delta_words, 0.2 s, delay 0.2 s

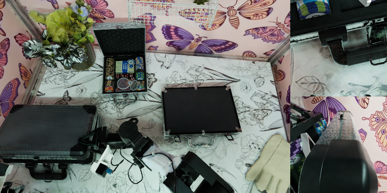R -217 652 125, -100 6 -6, -7 -96 26, 46. L -437 683 -13, 11 88 46, 97 0 -23, 45. Camera 775, -1 91 42, 100 1 0

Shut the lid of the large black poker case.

R left 27 up 3 near 27 tipnear 1 cw 6 tipright 1 close 12 L right 0 close 1
